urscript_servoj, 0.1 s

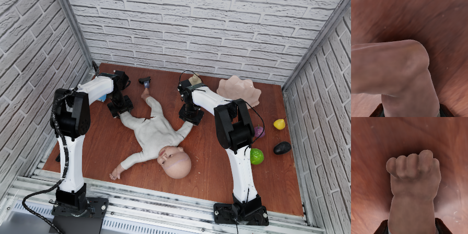R joints 26 129 100 -56 3 51, 407 -115 25, 8 -1 -100, -42 -91 -2, 41. L joints -10 130 101 -60 2 -45, 431 217 29, 2 -5 -100, 57 -82 5, 49. Camera -118 -47 846, 56 1 -83, 4 -100 2
servoj([0.4599, 2.2495, 1.7451, -0.9818, 0.0448, 0.8853]) # right
rq_move(138) # right
servoj([-0.1700, 2.2602, 1.7584, -1.0400, 0.0408, -0.7852]) # left
rq_move(116) # left

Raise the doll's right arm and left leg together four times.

servoj([0.4512, 2.2534, 1.7549, -0.9518, 0.0980, 0.9052]) # right
rq_move(156) # right
servoj([-0.1734, 2.2567, 1.7524, -1.0318, 0.0537, -0.7776]) # left
rq_move(134) # left
